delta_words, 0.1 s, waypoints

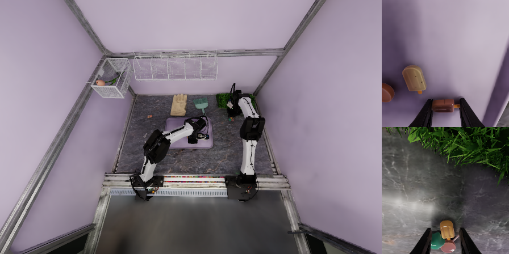R 320 831 497, 0 100 0, 97 0 23, 37. L -6 833 287, -1 100 -1, -1 -1 -100, 32. Camera 850, -2 90 44, 100 3 0

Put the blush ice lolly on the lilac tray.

R down 26 near 4 tipnear 2 tipleft 1 open 1 L left 7 down 17 near 3 tipnear 2 ccw 1 tipleft 2 close 6
